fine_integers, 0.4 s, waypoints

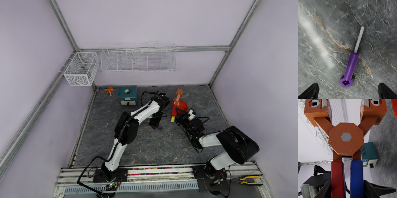R 349 -130 159, 89 46 2, -5 15 -99, 40. L 314 12 67, -1 2 -100, 93 -37 -2, 84. Camera -106 77 873, 63 -2 -78, -3 -100 0
34906,-13023,15933,-12971,9318,-7319,4049,31429,1187,6679,-25819,-17557,0,8369

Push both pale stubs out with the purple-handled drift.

34903,-13025,15926,-12984,9328,-7314,0,31621,973,5374,-26665,-16211,-51,4364
